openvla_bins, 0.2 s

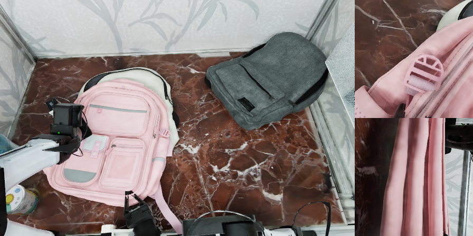R -133 227 706, -47 -70 54, -8 -57 -82, 42. L -350 36 823, -34 -15 93, 84 -50 22, 16. Camera 789, -2 -48 -87

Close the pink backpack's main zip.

128 128 128 128 128 128 2 128 128 128 128 128 128 21
